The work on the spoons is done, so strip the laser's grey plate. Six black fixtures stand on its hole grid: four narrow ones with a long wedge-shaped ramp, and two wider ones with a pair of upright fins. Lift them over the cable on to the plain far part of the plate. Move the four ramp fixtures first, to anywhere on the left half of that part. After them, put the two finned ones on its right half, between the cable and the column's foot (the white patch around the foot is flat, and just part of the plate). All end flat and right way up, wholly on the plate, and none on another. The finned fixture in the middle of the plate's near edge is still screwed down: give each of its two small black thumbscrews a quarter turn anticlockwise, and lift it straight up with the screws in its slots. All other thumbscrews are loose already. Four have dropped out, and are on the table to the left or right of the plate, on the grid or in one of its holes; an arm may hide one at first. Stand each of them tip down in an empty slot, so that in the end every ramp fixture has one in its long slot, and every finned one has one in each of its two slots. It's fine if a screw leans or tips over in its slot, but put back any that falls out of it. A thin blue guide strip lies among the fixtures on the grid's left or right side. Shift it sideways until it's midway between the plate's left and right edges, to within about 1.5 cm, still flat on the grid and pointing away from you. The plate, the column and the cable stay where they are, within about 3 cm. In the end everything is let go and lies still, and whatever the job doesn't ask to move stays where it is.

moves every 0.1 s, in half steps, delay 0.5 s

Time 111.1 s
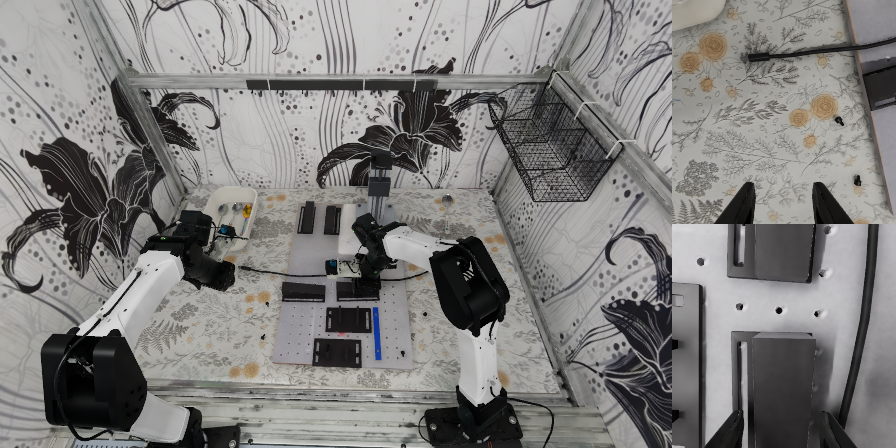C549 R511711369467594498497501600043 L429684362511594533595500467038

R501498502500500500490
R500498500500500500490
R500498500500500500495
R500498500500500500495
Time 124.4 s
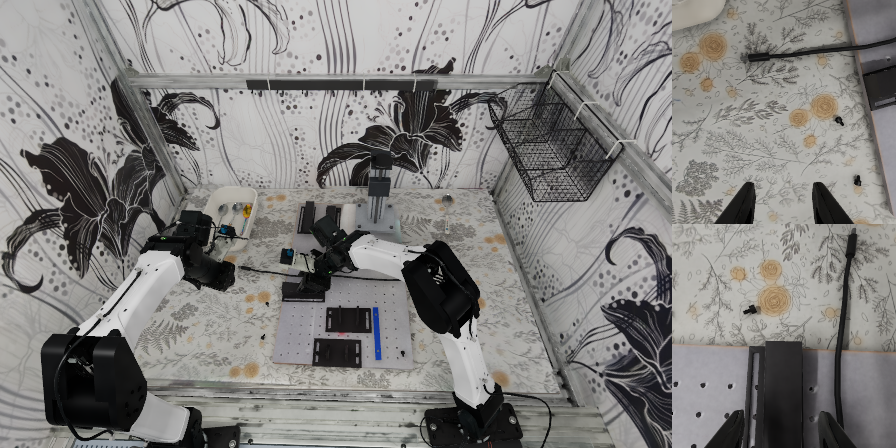C549 R472702369436577500501501600045 L429684362511594533595500467038

R501540502
R504552499
R506560494
R508548493
R507536495
R505522496
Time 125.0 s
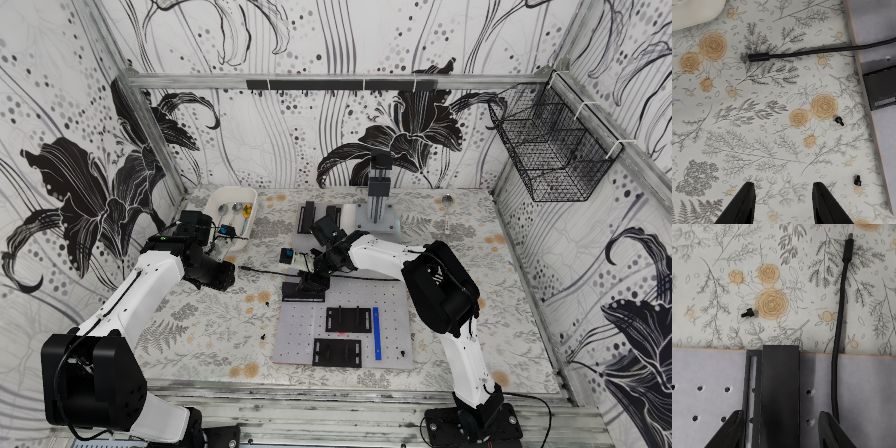C549 R471703370435576502501499600045 L429684362511594533595500467038

R507518495
R508520493
R510522492
R509522490497500497495
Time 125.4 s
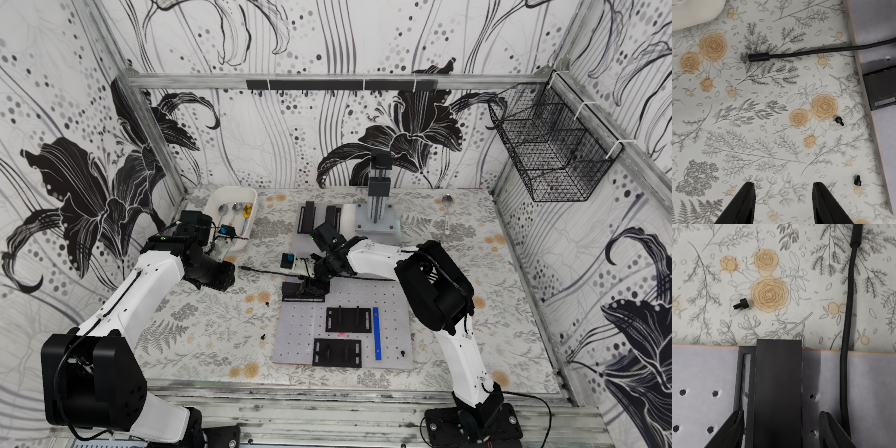C549 R472708370436576501501500600045 L429684362511594533595500467038

R508518493497500497495
R505512496499500498490
R502504499500500500490
R502500499500500500490
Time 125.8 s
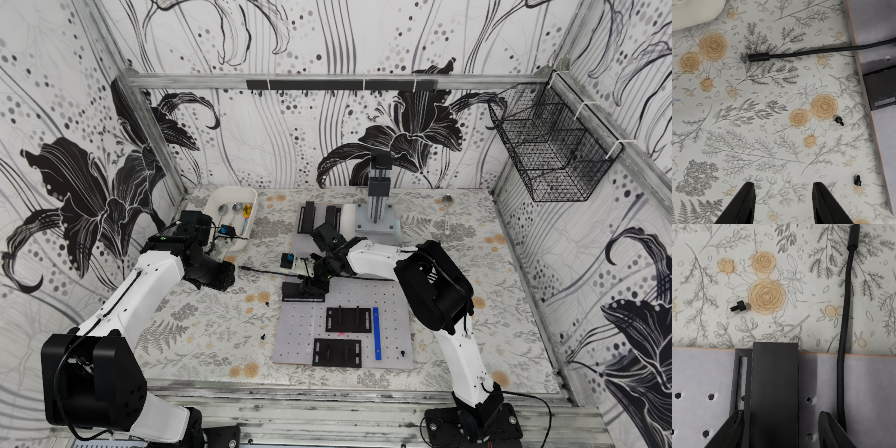C549 R471708370435576502501499600045 L429684362511594533595500467038

R500498500500500500490
R500498500500500500490
R500498500500500500490
R500498500500500500495
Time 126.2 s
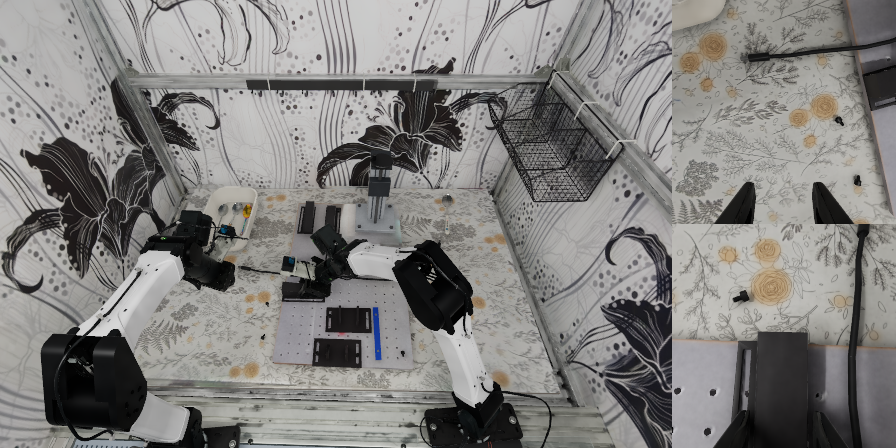C549 R472711369436577501501500600033 L429684362511594533595500467038

R501498502500500500495
R500492500500500500495
R500488500500500500505
R500472500
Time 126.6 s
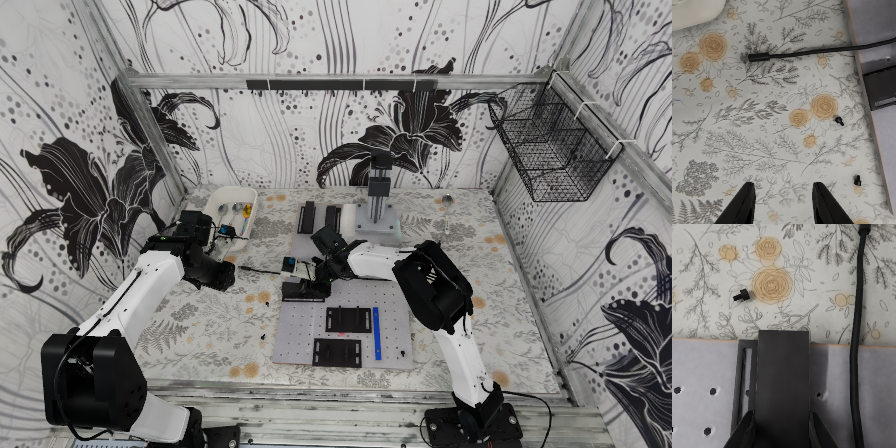C549 R472711369436577501501500600029 L429684362511594533595500467038

R500456500
R500432500
R501410502
R500400511503508503500
R499394515506514504500
R502410525506526504500
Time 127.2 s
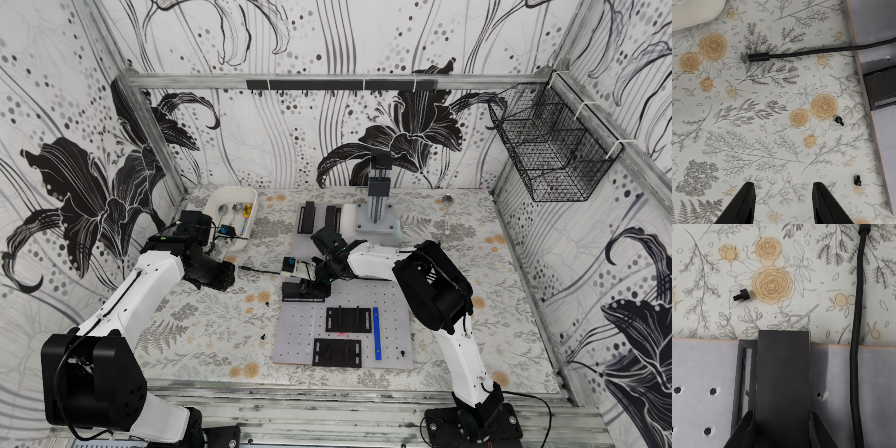C549 R472711369436577500501501600029 L429684362511594533595500467038

R506430534506538504500
R508450542505548502500
R508462548505554502500
R508468552506558504500
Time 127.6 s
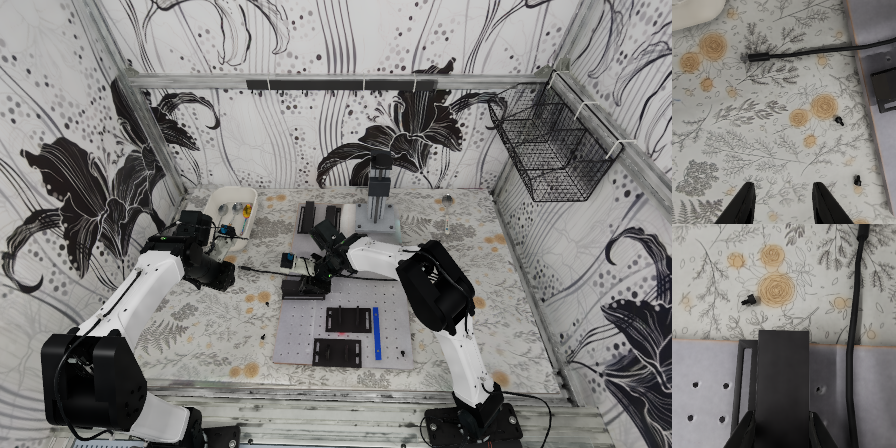C549 R473704369437578499502503600029 L429684362511594533595500467038

R507466557506562506500
R508464559509564507500
R507460561509564507500
R507458561511564507500
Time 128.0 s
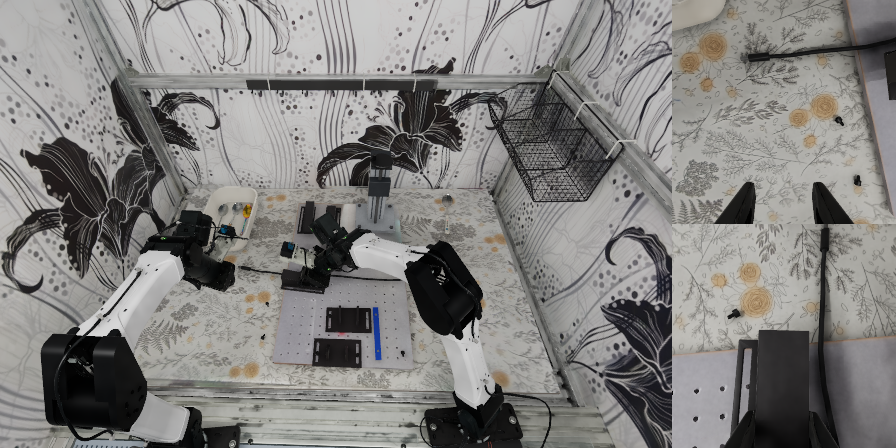C549 R474701372439579509519503598029 L429684362511594533595500467038

R507460563511564507500
R508462565511566507500
R507464568512566509500
R506468570512566509500
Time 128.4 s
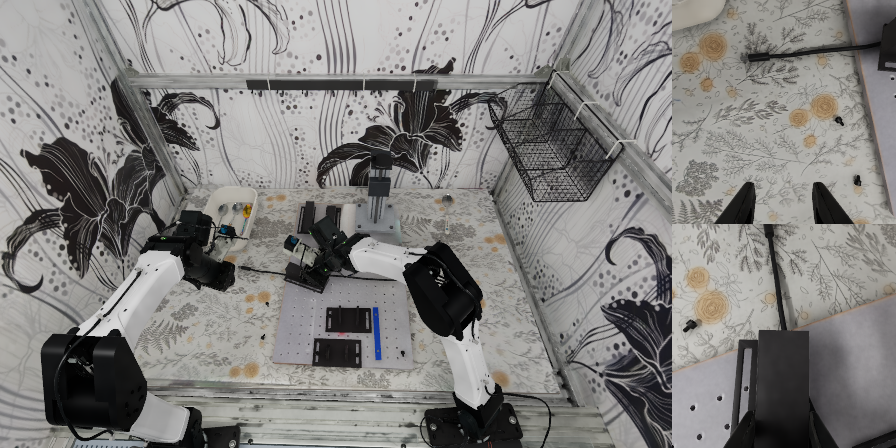C549 R475703378445580524544503589029 L429684362511594533595500467038

R508476569511566507500
R511482566508566506500
R512482564508566506500
R517482560508566504500
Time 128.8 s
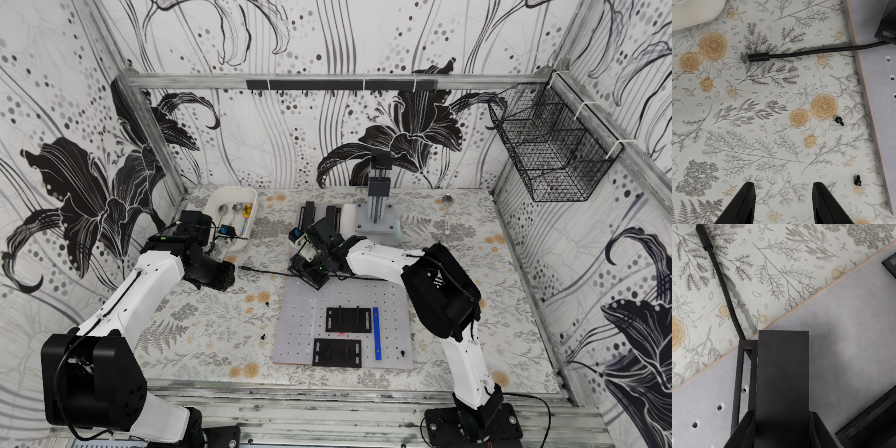C549 R477702383454580538567502574029 L429684362511594533595500467038

R520484557508568504500
R524488555507568502500
R525490553507568502500
R525492548508564499500
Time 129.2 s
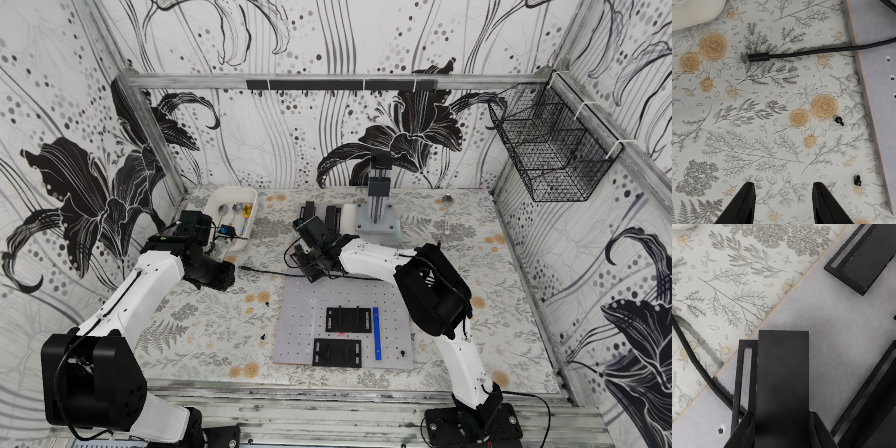C549 R476702391465579551584502554029 L429684362511594533595500467038

R528494543508562499500
R527492529508546497500
R527496522508536497500
R526498519508530497500
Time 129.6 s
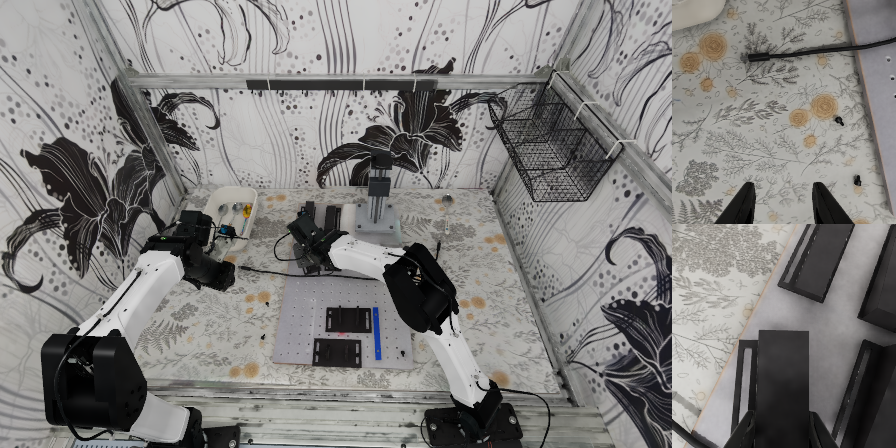C549 R477703398480578559596503529029 L429684362511594533595500467038

R518496521508526497500
R514496521510520499500
R512496517509516497500
R512496515509514497500
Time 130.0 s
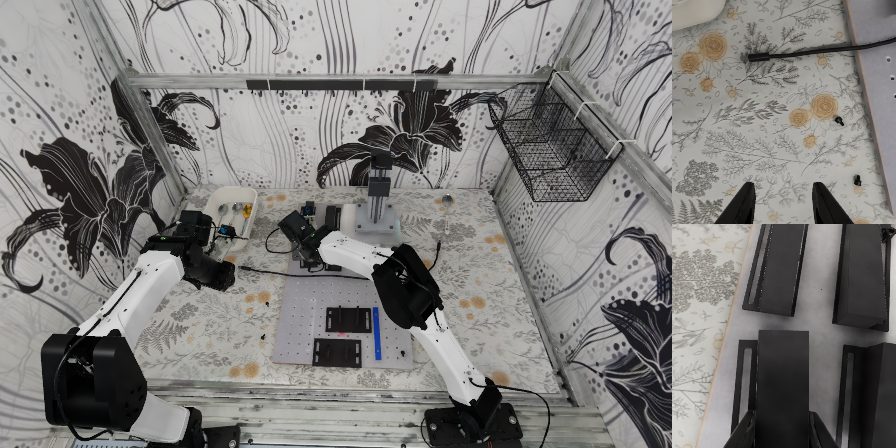C549 R478705402492578562600503508029 L429684362511594533595500467038

R512498515509512497500
R509496514509512497500
R509490514510510499500
R507484514512510498500
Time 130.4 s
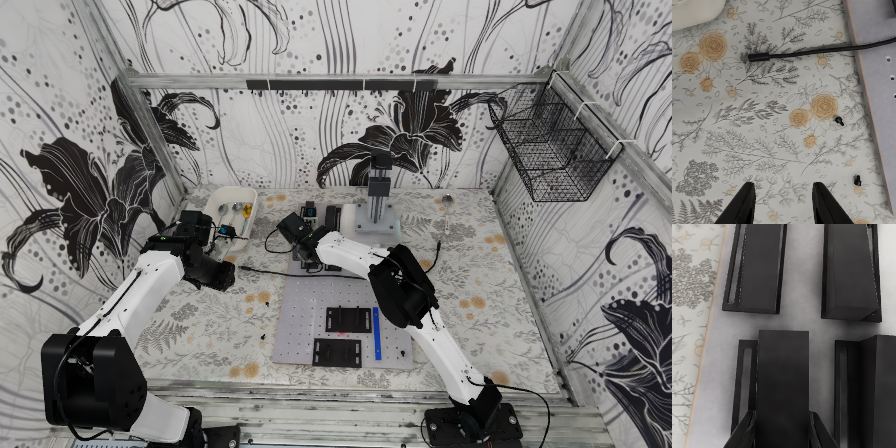C549 R479707403496579562600503502029 L429684362511594533595500467038

R507484514512510498500
R507484514512510498500
R507484514510508499500
R507486513510508499500
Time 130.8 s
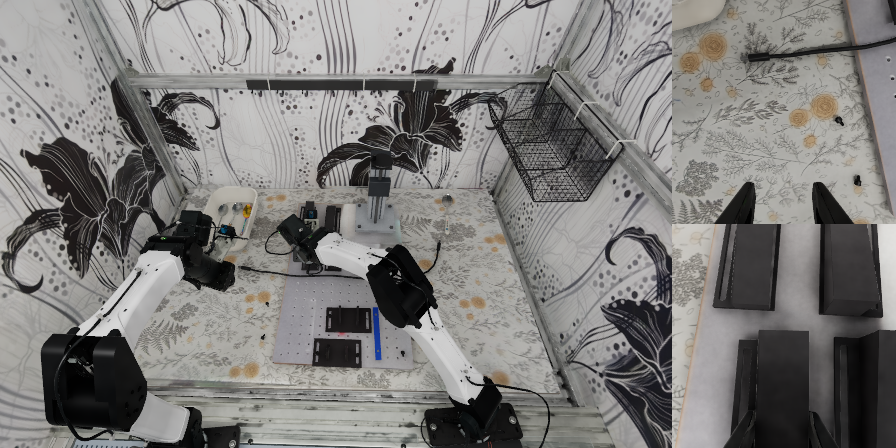C549 R480709403498579561600503501029 L429684362511594533595500467038

R503490509506506500500
R503492508
R499494504
R497494503
R496496501
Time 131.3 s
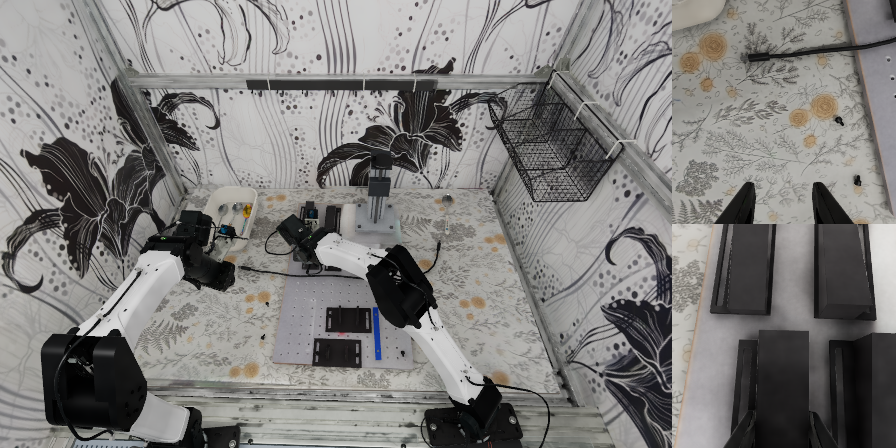C549 R480708404500577564600502498029 L429684362511594533595500467038

hold
hold
hold
hold
